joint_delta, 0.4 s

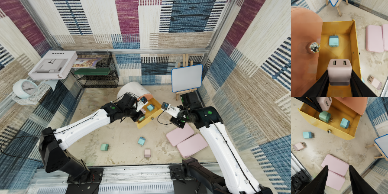R joints 12 64 75 -70 -9 -45, 248 -224 248, 44 26 -86, 81 -53 25, 51. L joints -46 97 83 -35 3 8, 317 -34 190, 39 -51 -76, -81 -59 -2, 41. Camera -42 -62 800, 63 -1 -78, -3 -100 -1

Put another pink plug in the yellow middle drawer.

R500500497503500501499 L499496511516494502488
